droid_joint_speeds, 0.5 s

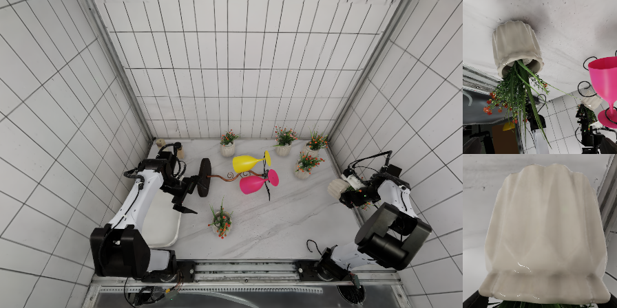R joints -40 85 62 -51 -15 -59, 265 -468 125, 36 3 -93, 35 -93 11, 86. L joints -2 79 69 -80 41 -67, 213 183 207, -4 -66 -75, 89 -36 27, 93. Camera -124 66 878, 65 -1 -76, -1 -100 1

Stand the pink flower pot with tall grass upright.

[0.29, 0.25, 0.34, -0.39, 0.47, -0.19, 0.15, 0.00, 0.00, 0.00, 0.00, 0.00, 0.00, 0.00]
